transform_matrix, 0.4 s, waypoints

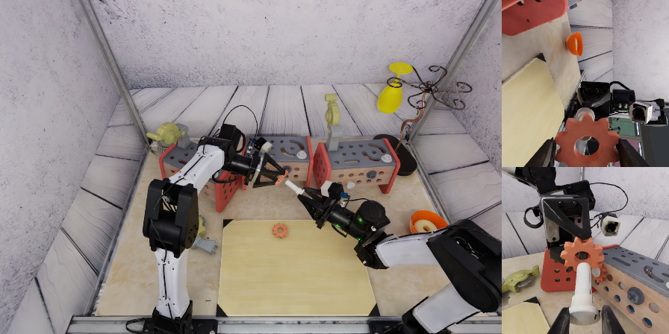R 321 -41 196, 60 80 6, 80 -60 4, 26. L 371 35 221, -17 -95 -25, -15 -23 96, 50. Camera -125 94 848, 65 2 -76, 1 -100 -2
right matrix: -0.067 0.800 0.596 0.321 -0.026 -0.599 0.800 -0.041 0.997 0.038 0.061 0.196; gripper: 0.026
left matrix: 0.973 -0.152 -0.174 0.371 -0.206 -0.228 -0.952 0.035 0.105 0.962 -0.253 0.221; gripper: 0.050

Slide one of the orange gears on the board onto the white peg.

right matrix: -0.052 0.797 0.601 0.328 -0.016 -0.603 0.798 -0.030 0.999 0.032 0.044 0.199; gripper: 0.010
left matrix: 0.973 -0.154 -0.173 0.371 -0.206 -0.227 -0.952 0.035 0.107 0.962 -0.253 0.221; gripper: 0.037
